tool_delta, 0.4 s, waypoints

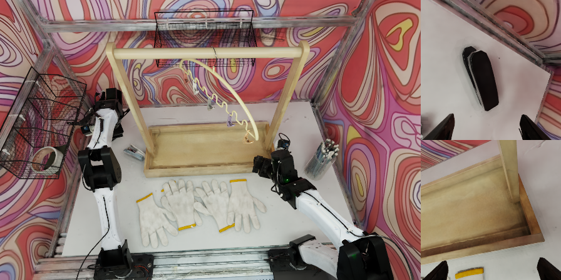R 211 850 463, -12 64 76, 95 30 -10, 93. L -451 889 645, -48 85 20, -39 -41 82, 67. Camera 987, -1 83 55, 100 1 0

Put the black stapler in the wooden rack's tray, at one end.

L506488517511503496499
